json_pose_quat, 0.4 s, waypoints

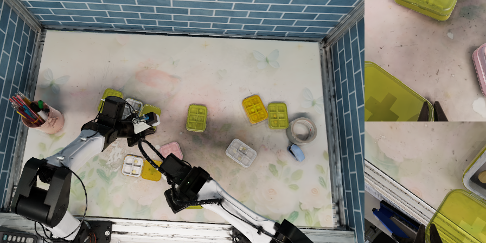R 107 -10 75, -40 28 -88, 40 -81 -44, 5. L 352 95 17, 13 -70 -71, -95 -29 11, 7. Camera 174 -27 948, 23 1 -97, 5 -100 0
{"right": {"position": [0.107, -0.010, 0.075], "rotation": [0.191, -0.936, -0.246, 0.161], "gripper": 0.005}, "left": {"position": [0.352, 0.095, 0.017], "rotation": [0.268, 0.755, -0.533, 0.274], "gripper": 0.007}}

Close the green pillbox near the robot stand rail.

{"right": {"position": [0.119, -0.008, 0.081], "rotation": [0.234, -0.919, -0.121, 0.295], "gripper": 0.001}, "left": {"position": [0.364, 0.096, 0.026], "rotation": [0.253, 0.743, -0.543, 0.299], "gripper": 0.000}}
